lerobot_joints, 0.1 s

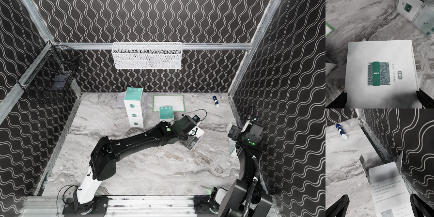R joints -30 66 43 -18 -1 0, 301 -476 161, 65 -37 -66, -49 -87 0, 92. L joints -63 124 112 -38 -8 -11, 291 -192 158, 41 -49 -77, -75 -66 2, 81. Camera -123 -47 895, 63 -1 -78, -1 -100 1
{"right_j1.pos": -29.6, "right_j2.pos": 65.5, "right_j3.pos": 43.1, "right_j4.pos": -18.1, "right_j5.pos": -0.6, "right_j6.pos": -0.4, "right_grip.pos": 100, "left_j1.pos": -62.8, "left_j2.pos": 124.3, "left_j3.pos": 111.9, "left_j4.pos": -37.8, "left_j5.pos": -7.6, "left_j6.pos": -11.1, "left_grip.pos": 88}

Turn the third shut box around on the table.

{"right_j1.pos": -29.6, "right_j2.pos": 65.5, "right_j3.pos": 43.1, "right_j4.pos": -18.1, "right_j5.pos": -0.6, "right_j6.pos": -0.4, "right_grip.pos": 100, "left_j1.pos": -64.1, "left_j2.pos": 123.7, "left_j3.pos": 107.3, "left_j4.pos": -25.4, "left_j5.pos": -13.5, "left_j6.pos": -16.1, "left_grip.pos": 82}
